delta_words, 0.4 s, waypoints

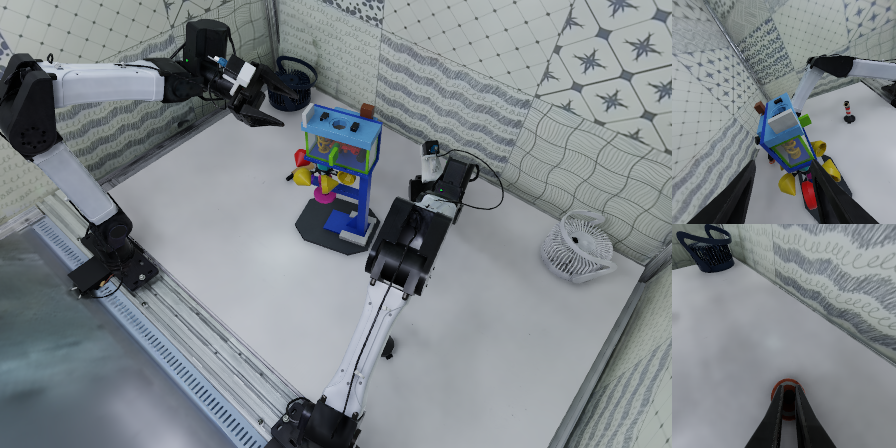R 207 821 775, -15 50 85, 99 1 16, 10. L -96 545 702, 89 12 -43, -44 46 -78, 56. Camera 856, 0 79 62, 100 0 0

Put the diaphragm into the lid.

R left 2 up 29 near 6 tipnear 1 ccw 1 close 10 L right 0 tipaway 0 close 1
